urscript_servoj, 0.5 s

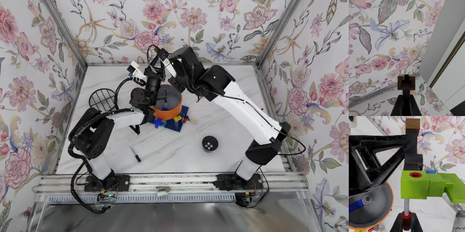R joints 51 97 118 -60 28 -14, 332 -19 382, 79 23 -57, 54 -69 47, 10. L joints -38 101 57 80 -18 -77, 410 53 386, 80 -24 56, -54 14 83, 8. Camera -159 4 903, 50 -1 -87, -1 -100 0
servoj([0.8840, 1.6939, 2.0573, -1.0532, 0.4834, -0.2403]) # right
rq_move(229) # right
servoj([-0.6584, 1.7663, 0.9893, 1.4007, -0.3065, -1.3435]) # left
rq_move(234) # left

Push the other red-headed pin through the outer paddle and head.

servoj([0.8823, 1.7314, 2.1535, -1.0944, 0.4815, -0.2428]) # right
rq_move(255) # right
servoj([-0.6602, 1.7662, 0.9884, 1.4014, -0.3058, -1.3456]) # left
rq_move(255) # left
